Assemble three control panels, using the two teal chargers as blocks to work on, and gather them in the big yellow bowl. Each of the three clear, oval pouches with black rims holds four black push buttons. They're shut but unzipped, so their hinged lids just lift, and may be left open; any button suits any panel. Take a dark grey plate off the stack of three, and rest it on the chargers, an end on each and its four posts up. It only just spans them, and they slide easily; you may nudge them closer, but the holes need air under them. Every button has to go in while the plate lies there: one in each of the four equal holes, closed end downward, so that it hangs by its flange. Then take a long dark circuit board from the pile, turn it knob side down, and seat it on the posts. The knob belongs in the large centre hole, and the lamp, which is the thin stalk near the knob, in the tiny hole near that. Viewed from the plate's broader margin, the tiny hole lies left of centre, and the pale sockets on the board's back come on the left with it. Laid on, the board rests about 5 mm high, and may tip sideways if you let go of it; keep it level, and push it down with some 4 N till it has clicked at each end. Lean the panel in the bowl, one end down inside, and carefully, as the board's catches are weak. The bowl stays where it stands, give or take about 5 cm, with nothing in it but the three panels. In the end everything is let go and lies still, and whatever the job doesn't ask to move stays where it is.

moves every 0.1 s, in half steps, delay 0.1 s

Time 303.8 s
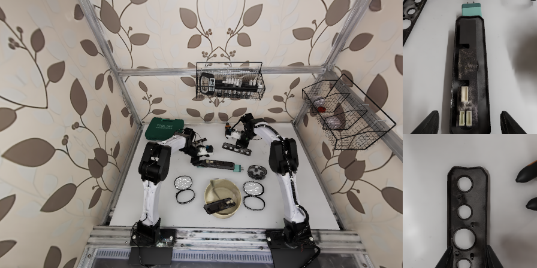C548 R543716415467593516536496593031 L497710385568573490484501401064

L500520500
L501522498494500501500
L501520498
L500516500497500500500
L500510500
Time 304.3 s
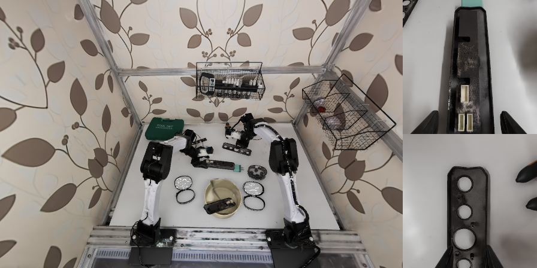C548 R543716415467593516536496593031 L497714385568573488484499401064

L500506500
hold
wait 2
L501502498499500502491
L501502498499500502491
L501502498499500502482
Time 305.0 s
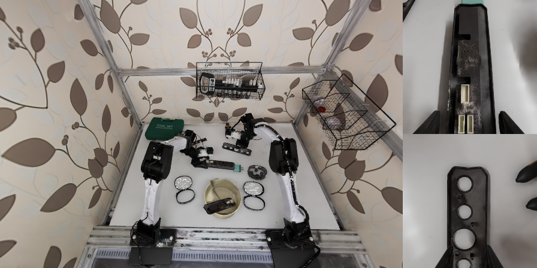C548 R543716415467593516536496593031 L497715386567573488484499401059

L500500497497500500482
L500500497497500500487
L500500497498500499490
L500502497500500500491
L500500497500500500491
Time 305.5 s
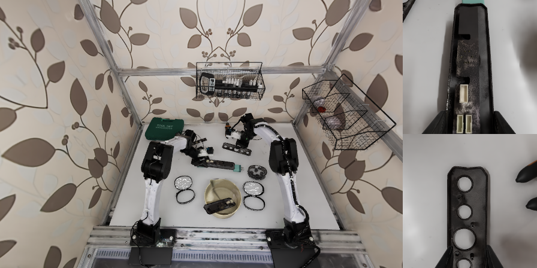C548 R543716415467593516536496593031 L497715386567573488484498401048

L500470497503500500490
L498440496507498498490
L494396481510494497490
L491352466511488498490
L487358443510482497490
L482388430507478498490
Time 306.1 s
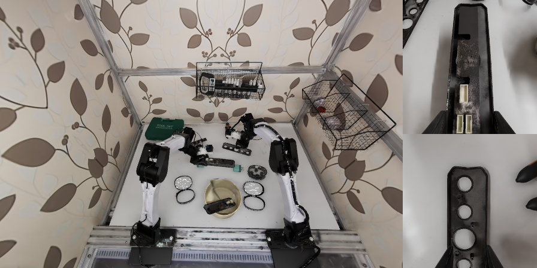C548 R543716415467593516536496593031 L496700382568573494488502401048

L478432419500476500490
L483466445499480502490
L484470451502478501490
L484466448504476501490
L477462431506474502490
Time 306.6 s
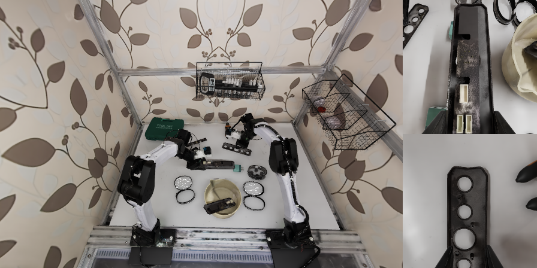C548 R543716415467593516536496593031 L493693368567575498500498400048

L484460451508478499490
L484460454508478499490
L482468450506474499490
L477472431503472502490
L482472447504478501490
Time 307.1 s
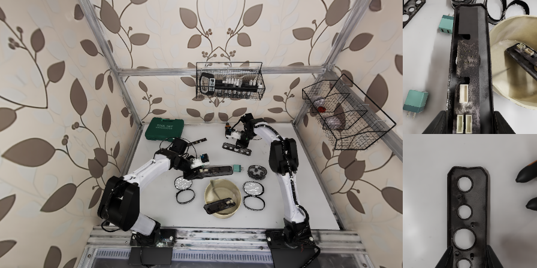C548 R543716415467593516536496593031 L488688352564577507514498401048

L480470450504476501490
L476478445502472501490
L470480426499470504490
L476480442500476503490
L473484445500472503490
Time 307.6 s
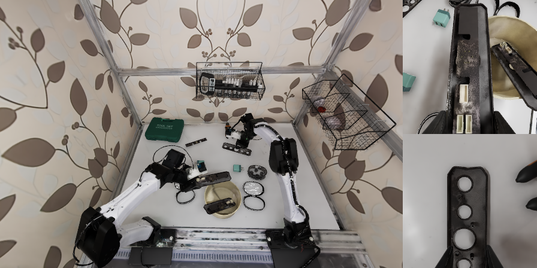C548 R543716415467593516536496593031 L486683340562577515525499403048

L471498441498470503490
L470502433498470503490
L474496448499472502490
L478510469500476503490
L483524483499478504490
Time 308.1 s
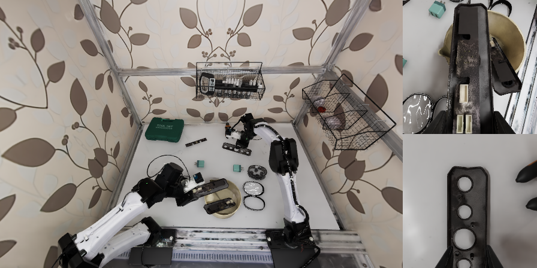C548 R543716415467593516536496593031 L482681325559578522536498407048

L485532487499484504490
L488522493502486501490
L491512498507488498490
L496508499508490496490
L498508499508492496490
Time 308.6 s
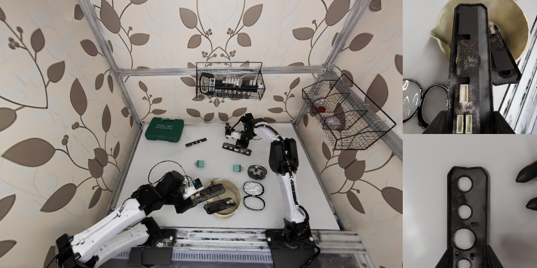C548 R543716415467593516536496593031 L480688321554582521542497409048

L499506502508492496490
L500504503508492496490
L502500507509494494490
L503496510509494494490
L502494514510494493490
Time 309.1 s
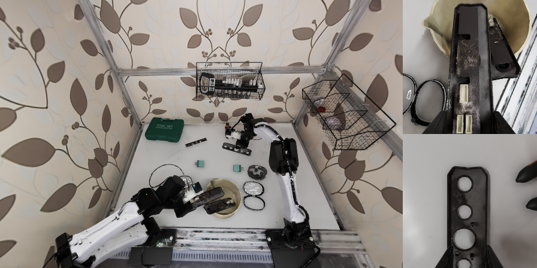C548 R543716415467593516536496593031 L479690319552583521543496410048

L505490514510496493490
L505490514510496493490
L505490514510498493490
L506490512508498493490
L504494508506498495490
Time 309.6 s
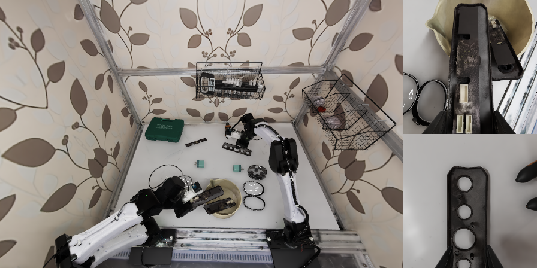C548 R543716415467593516536496593031 L479689320553581525544498410048

L502496507
L502498504
L500500503
hold
hold
